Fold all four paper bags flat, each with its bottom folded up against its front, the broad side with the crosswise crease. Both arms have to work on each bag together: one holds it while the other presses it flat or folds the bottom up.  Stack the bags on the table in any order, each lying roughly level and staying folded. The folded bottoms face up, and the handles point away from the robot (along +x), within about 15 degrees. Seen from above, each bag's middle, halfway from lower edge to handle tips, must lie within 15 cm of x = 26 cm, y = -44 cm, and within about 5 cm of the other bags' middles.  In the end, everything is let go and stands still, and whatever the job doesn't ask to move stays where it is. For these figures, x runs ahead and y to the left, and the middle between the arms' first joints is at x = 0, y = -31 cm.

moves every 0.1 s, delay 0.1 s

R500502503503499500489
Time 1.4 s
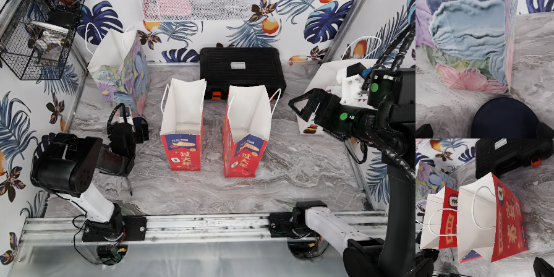C561 R555616337458562566581558497094 L421696380479538590598514517094

R501504506507498500489
R501509513515494500483
R500509520524491501489
R498508525531487501483
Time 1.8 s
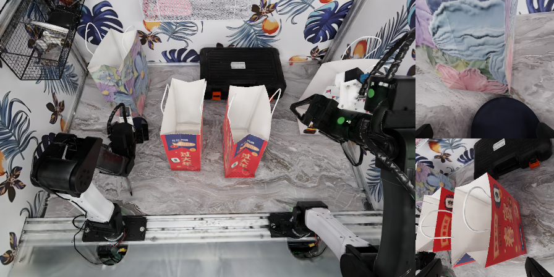C561 R557623339458558569581558500073 L421696380479538590598514517094

R496502529536484500489
R495496529539482500483
R494493528541482499489
R494490523540482498483
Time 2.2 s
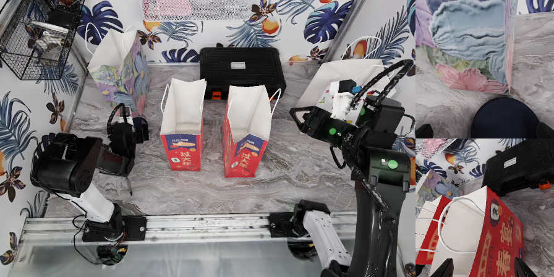C561 R558632348449538578578559522051 L421696380479538590598514517094

R495488520539482497489
R497485516537484496494
R497486513535485496500
R496486509533486495500
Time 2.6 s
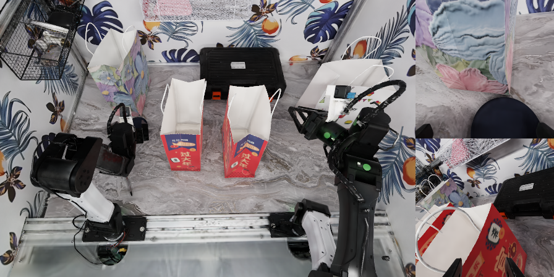C561 R558636354440515578573550547041 L421696380479538590598514517094

R497487508530487495500
R498489506528488495500
R497490505526489496500
R494492501525490495500
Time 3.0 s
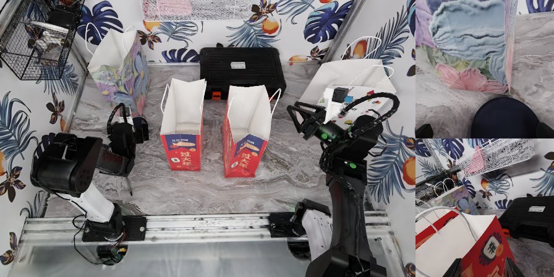C561 R558639359432499573568537564041 L421696380479538590598514517094

R492491499524491495500
R489491497524492495500
R486493497522492495500
R484493495521493496500
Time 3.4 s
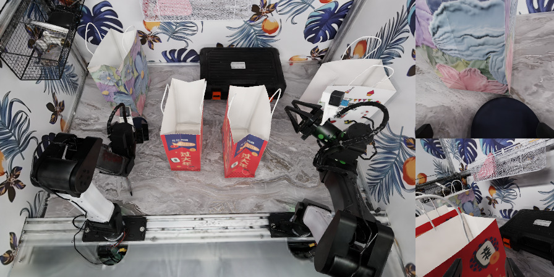C561 R557642361427489567563526573041 L421696380479538590598514517094

R484492495519494496500
R488493495515496498500
R492492496511497499500
R496494497507499500500
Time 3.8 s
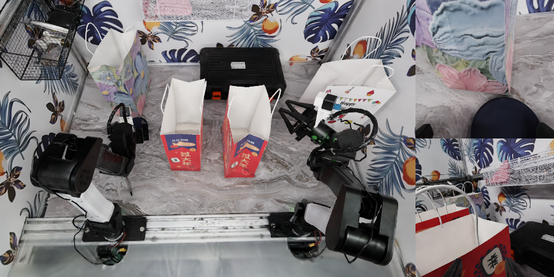C561 R553641360422482560559513580041 L421696380479538590598514517094

R498495498504500500500
R499497499
R499500500
hold
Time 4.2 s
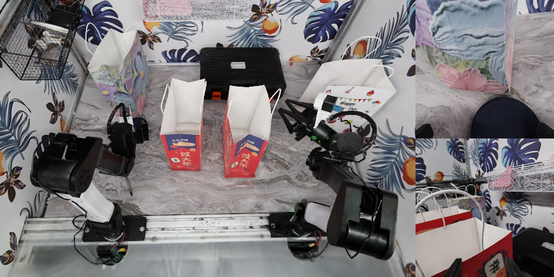C561 R552640360422480559558509581041 L421696380479538590598514517094

hold
hold
hold
hold
